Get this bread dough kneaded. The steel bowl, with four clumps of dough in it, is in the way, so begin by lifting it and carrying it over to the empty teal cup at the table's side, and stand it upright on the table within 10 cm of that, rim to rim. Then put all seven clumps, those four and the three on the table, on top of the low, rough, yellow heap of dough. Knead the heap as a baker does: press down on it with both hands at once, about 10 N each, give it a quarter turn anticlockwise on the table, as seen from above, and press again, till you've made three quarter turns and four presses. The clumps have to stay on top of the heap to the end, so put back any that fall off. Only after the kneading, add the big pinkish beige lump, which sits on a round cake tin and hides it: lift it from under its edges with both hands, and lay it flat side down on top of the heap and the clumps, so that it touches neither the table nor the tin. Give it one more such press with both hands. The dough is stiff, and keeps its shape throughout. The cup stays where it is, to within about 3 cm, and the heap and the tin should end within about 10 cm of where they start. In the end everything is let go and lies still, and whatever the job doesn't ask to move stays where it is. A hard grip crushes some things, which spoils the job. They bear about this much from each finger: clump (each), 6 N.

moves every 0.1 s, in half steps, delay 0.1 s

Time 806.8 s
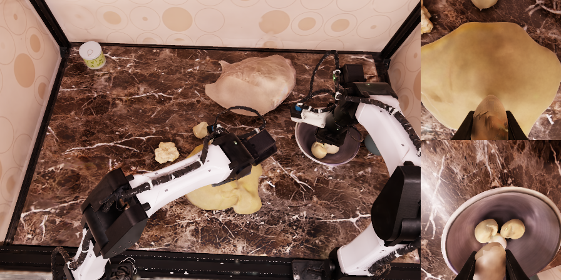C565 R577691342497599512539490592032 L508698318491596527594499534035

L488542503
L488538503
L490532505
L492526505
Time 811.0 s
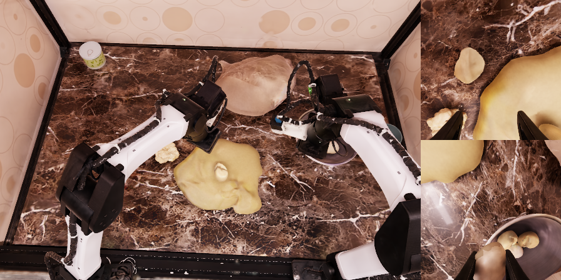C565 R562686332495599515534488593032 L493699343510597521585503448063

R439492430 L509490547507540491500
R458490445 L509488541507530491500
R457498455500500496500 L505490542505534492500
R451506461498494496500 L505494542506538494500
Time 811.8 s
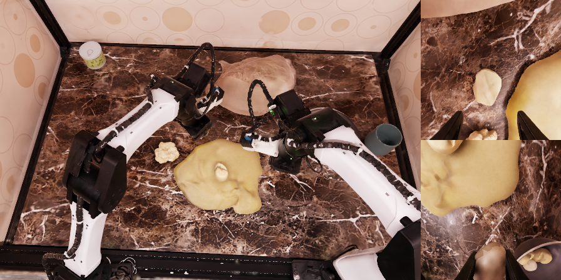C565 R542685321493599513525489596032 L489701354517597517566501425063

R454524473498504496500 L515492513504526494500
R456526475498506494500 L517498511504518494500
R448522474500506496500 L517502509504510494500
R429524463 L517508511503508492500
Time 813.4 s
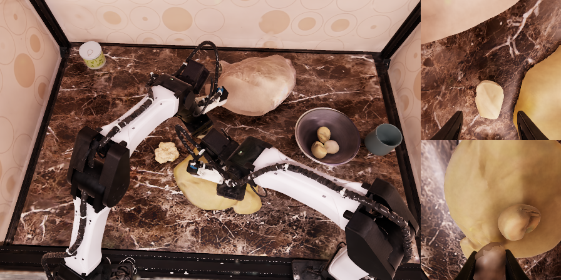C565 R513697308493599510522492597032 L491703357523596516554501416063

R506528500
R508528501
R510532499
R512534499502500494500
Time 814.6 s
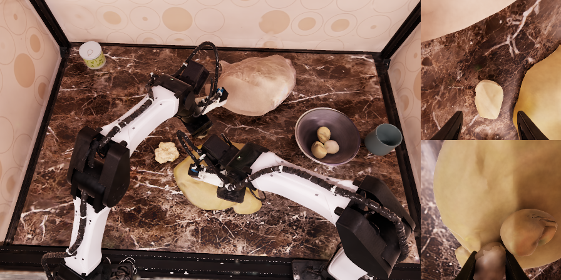C565 R513703309493599511522490597032 L491703357523596515554501416063

R506504500
R504504498
R504502498
R504502498
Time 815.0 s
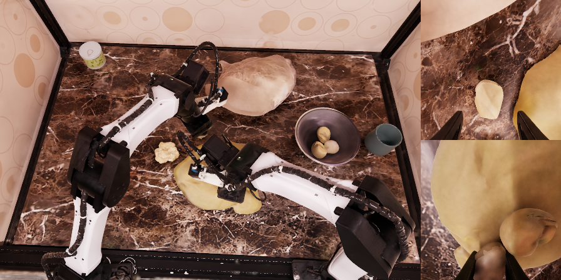C565 R514703309494599512523490597032 L491703357523596515554501416063

hold
R502500500498500498514 L498502500500508500500
R500500500498500500514 L496504500500518500500
R500500498498500500508 L496508502500530500500
R496496498 L496512502500538500500
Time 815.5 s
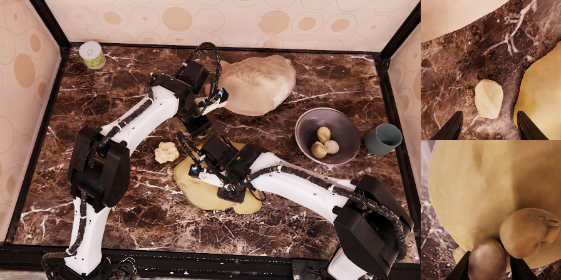C565 R514704309495599512522490597045 L491703356523596515550501413063

R502466498500506502500 L498520506498532500500
R510436497502514502500 L503528508500524498500
R508432499504514504500 L505524510500514498500
R527426510509522507500 L509526509500508498500
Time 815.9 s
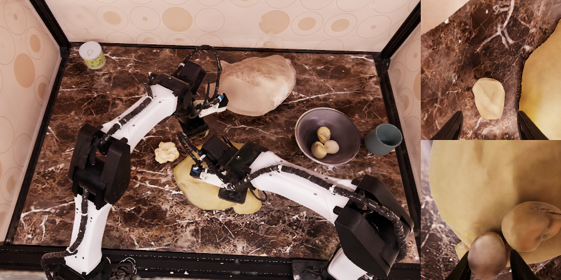C565 R515702308497599510524491597045 L490706356524597511537501407063

R553434514511530509500 L509534509
R563444516511532507500 L511538509
R575456517511534507500 L511538509
R579468516510532505500 L511540507
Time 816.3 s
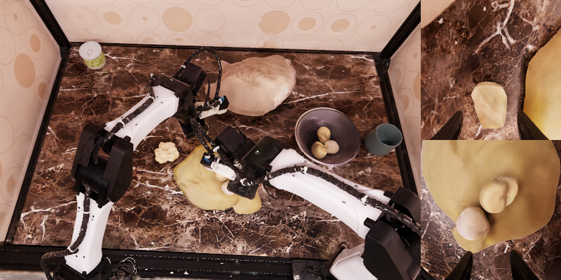C565 R522693310496599515537487592045 L490709357524597510535501406063

R584474518510532505500 L510542505
R582472524512534505500 L508534503
R578470528513534507500 L508526503
R574472531513532507500 L506518504
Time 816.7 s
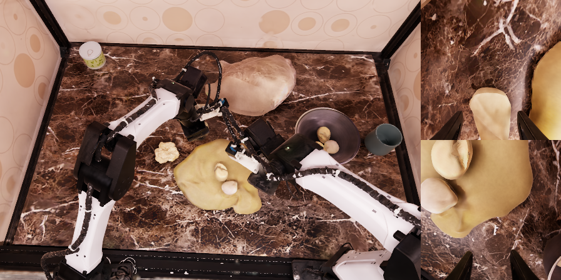C565 R536690313498598520553484584045 L490713358524597510535501406063

R575474537512532505500 L506516504
R573476541510532505500 L506516502
R563478540510530503500 L506516500
R561478546510530503500 L506514500498500498486
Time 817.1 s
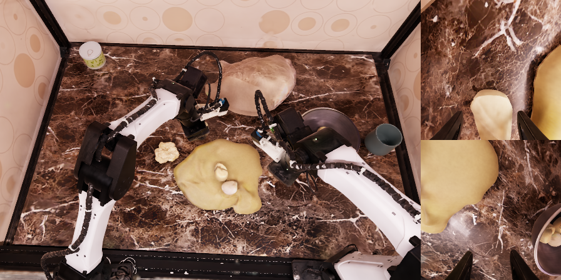C565 R550688319501597522568483572045 L491713358524596511535502406063

R558476552512530503500 L504508500498500498486
R552476556512528505500 L502504500500500498492
R553482566512530505500
R553488572512532505500
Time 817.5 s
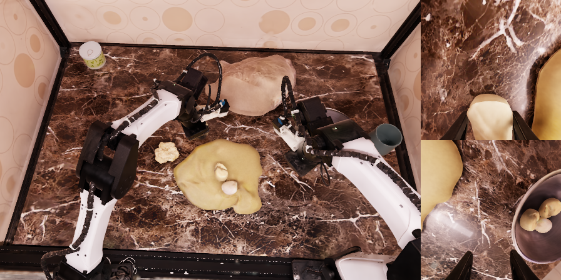C565 R560688324505597523578482559045 L491715358525596510535500406050

R551492571514532505500 L500496502
R551496575516532505500 L500496502500500500494
R552500577518532505500 L500496500500500500494
R552504580518532503500 L500494502
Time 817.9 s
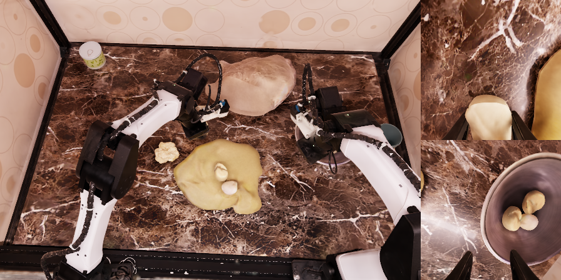C565 R570690332509597523587482545045 L491715358526596510535500406046

R554510582520532503500 L500494502
R552510580520530503500 L500496502
R548508577520526503500 L500496502
R535500570520520503500 L498496502
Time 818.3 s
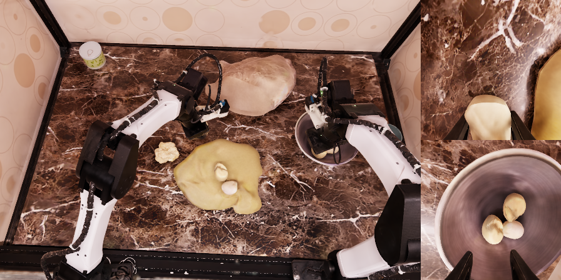C565 R579695340512597523593481530045 L491715358526596509535500406045

R529498562520518503500 L498496502
R524496556518518503500 L500496502
R522496553516518501500 L500496502
R520496549516516501500 L500496502
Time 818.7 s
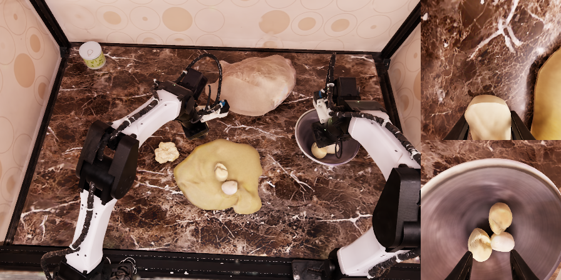C565 R584699345514596524596481522045 L491715357525596509535500406045

R517492543516514501500 L500496504
R515488537514510501500 L500496504
R511492535514508501500 L500498504
R506496534512506499500
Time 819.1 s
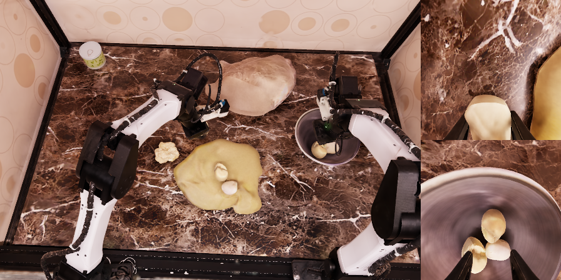C565 R586700347515596525597481517045 L491715358525596509535500406045

R506500532512506499500
R506502530512504499500
R506496526512504499500
R506494522510504501500
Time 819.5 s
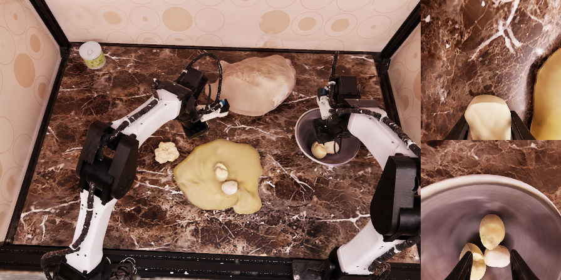C565 R586702349515595527597480515045 L491715358525596509535500406045

R505494518508504499500
R503496516506504500500
R503496516506504502500
R503494516506504502500
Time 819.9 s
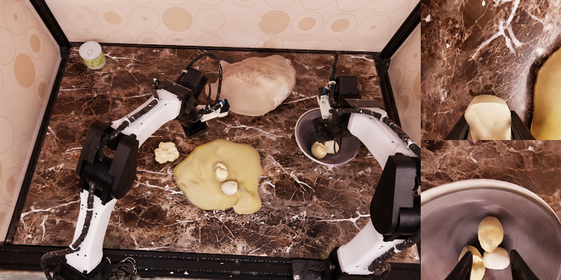C565 R587702350515595527597480515045 L491715358525596509535500406045

R501492516508502499500
R501492514506502500500
R501492510
R500494506
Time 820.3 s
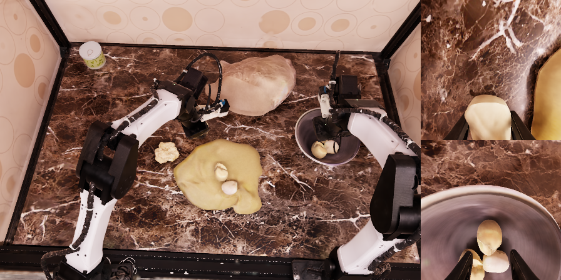C565 R587702351516594529597480513045 L491715358525596510535500406045

R500494504
R500496504
hold
hold
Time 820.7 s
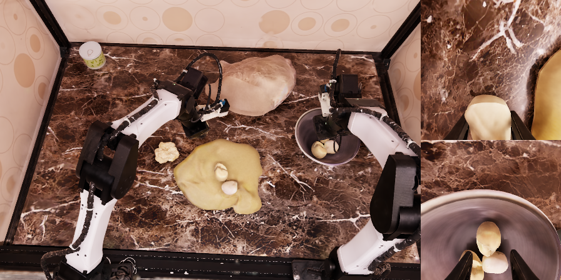C565 R587701352516594530597480512045 L491715358525596510535500406045

hold
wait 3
R502510500500508500500 L496474496
R504520502500516502500 L492450497
R506526502500516502500 L490426495
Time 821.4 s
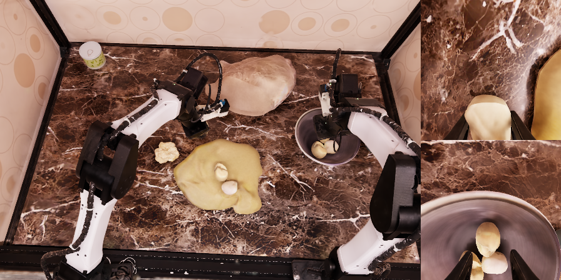C565 R587702352516594530597480511045 L491715358525596509535500406045

R506524504500514500500 L490408497
R504518504502510500500 L488402497
R502516502502508500500 L488406497
R504520502502506500500 L490426497
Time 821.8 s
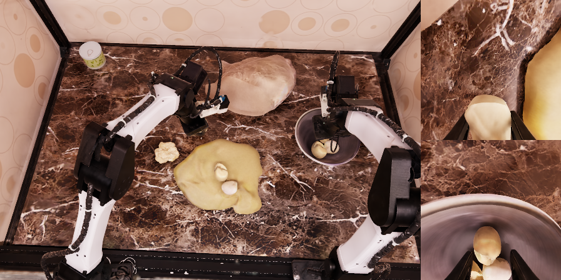C565 R588705353518594528598480505045 L491707357524597508535499406045

R504528500 L492448497
R504532498 L492462495
R502530494 L494464496
R501528492 L496464500
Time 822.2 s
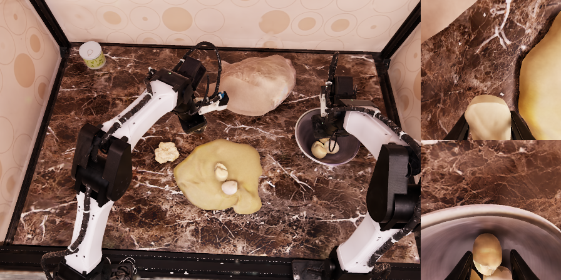C565 R588707354518594529598480503045 L490704357524597508535499406045

R502526494 L496464500
R502528494 L498466502506500498500
R501530492 L500474502
R501526490 L500486502
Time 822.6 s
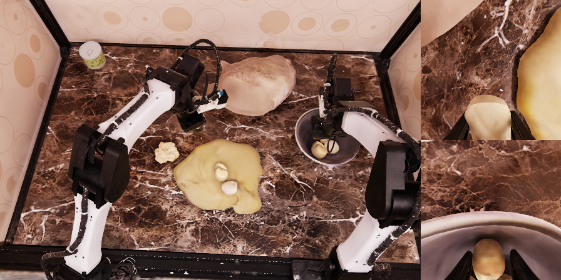C565 R588709355518594530598480503045 L489700357525596509535500406045

R503520490
R501514490 L500506500
R501512490 L500506500
R501512488496500500494 L500506502
